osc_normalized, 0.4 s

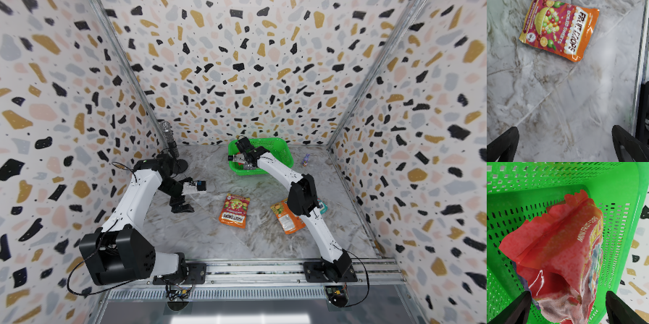R 533 9 114, 65 -4 -76, 76 -2 65, 70. L 241 264 180, 2 -41 -91, -100 -9 2, 91. Camera -57 64 791, 64 -2 -77, -1 -100 2

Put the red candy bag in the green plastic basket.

[-0.029, 0.003, 0.053, 0.002, -0.043, -0.004, -0.49, -0.008, -0.032, -0.009, 0.012, -0.065, 0.003, -0.95]
